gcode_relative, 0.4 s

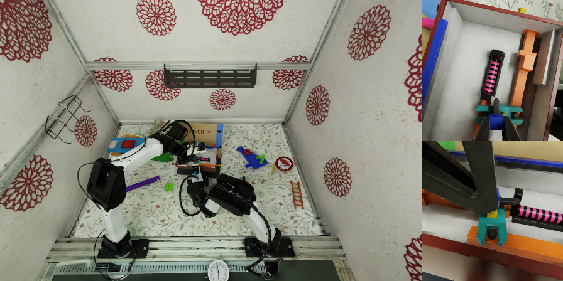R 346 4 71, 99 7 -12, 8 -99 7, 12. L 368 19 139, 16 -54 -83, -99 -10 -13, 11. Camera -130 -64 879, 64 0 -77, -1 -100 0

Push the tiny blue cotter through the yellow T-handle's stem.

T1 G91 G1 X0.1 Y0.3 Z-0.6 A-0.4 B0.3 C0.4 S0.3
T2 G91 G1 X-0.7 Y6.4 Z-3.3 A0.0 B0.0 C0.0 S0.0
